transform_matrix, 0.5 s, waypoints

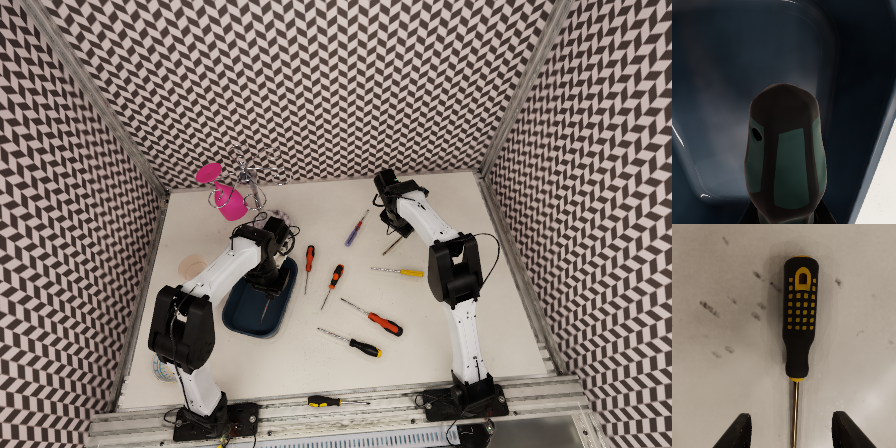R 487 -225 69, 23 -24 -94, -75 -66 -2, 45. L 302 166 84, -6 2 -100, -31 -95 0, 25. Camera -93 -8 993, 55 -1 -84, -7 -100 -3
right matrix: 0.618 -0.750 0.234 0.487 -0.712 -0.661 -0.239 -0.225 0.334 -0.019 -0.942 0.069; gripper: 0.045
left matrix: 0.950 -0.308 -0.061 0.302 -0.307 -0.951 0.023 0.166 -0.065 -0.003 -0.998 0.084; gripper: 0.025

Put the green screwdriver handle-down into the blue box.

right matrix: 0.601 -0.772 0.206 0.486 -0.725 -0.635 -0.267 -0.234 0.337 0.012 -0.941 0.070; gripper: 0.043
left matrix: 0.954 -0.300 -0.016 0.305 -0.300 -0.954 0.001 0.170 -0.016 0.004 -1.000 0.096; gripper: 0.000
